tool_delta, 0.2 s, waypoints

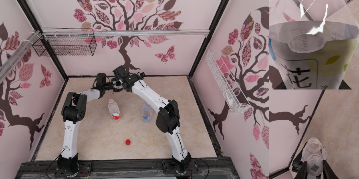R -41 653 607, 3 68 73, 45 64 -62, 29. L -84 751 680, 90 21 38, 17 63 -76, 59. Camera 881, 0 77 64, 100 1 0

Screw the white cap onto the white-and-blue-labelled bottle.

R501498502498500507489 L515492505503502506489
